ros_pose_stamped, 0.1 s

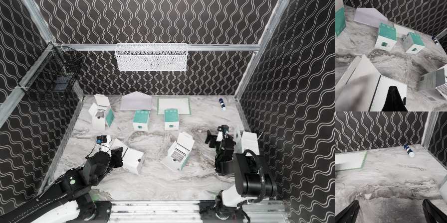R 368 -335 96, 96 -7 -28, -9 -99 -7, 92. L 220 161 191, 84 -29 -47, -8 -90 42, 0. Camera -123 -47 895, 63 -1 -78, -1 -100 1
right_pose: {position: {x: 0.3677, y: -0.3354, z: 0.0959}, orientation: {x: 0.798, y: -0.059, z: 0.599, w: 0.000}}
right_gripper: {position: 0.0924}
left_pose: {position: {x: 0.2203, y: 0.1613, z: 0.1908}, orientation: {x: 0.854, y: 0.069, z: 0.473, w: 0.208}}
left_gripper: {position: 0.0000}

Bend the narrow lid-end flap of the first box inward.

right_pose: {position: {x: 0.3678, y: -0.3354, z: 0.0961}, orientation: {x: 0.798, y: -0.059, z: 0.600, w: 0.000}}
left_pose: {position: {x: 0.2422, y: 0.1692, z: 0.2148}, orientation: {x: 0.840, y: 0.119, z: 0.429, w: 0.309}}
